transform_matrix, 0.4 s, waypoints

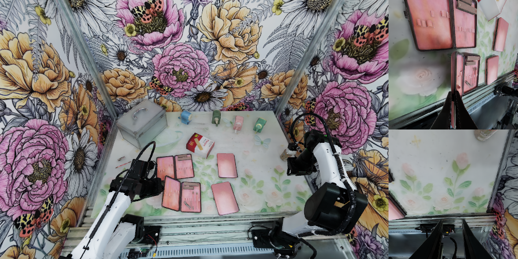R 242 -394 154, -1 0 -100, 0 -100 0, 33. L 167 208 104, 29 -46 -84, 5 -87 49, 7. Camera -130 66 885, 64 0 -76, 3 -100 2
right matrix: 1.000 0.005 -0.005 0.242 0.005 -1.000 -0.001 -0.394 -0.005 0.001 -1.000 0.154; gripper: 0.033
left matrix: 0.957 0.052 0.286 0.167 0.184 -0.871 -0.456 0.208 0.226 0.489 -0.842 0.104; gripper: 0.007

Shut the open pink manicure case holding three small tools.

right matrix: 1.000 0.006 -0.004 0.243 0.006 -1.000 -0.001 -0.394 -0.004 0.001 -1.000 0.154; gripper: 0.032
left matrix: 0.943 0.040 0.329 0.189 0.019 -0.998 0.067 0.199 0.331 -0.057 -0.942 0.146; gripper: 0.001
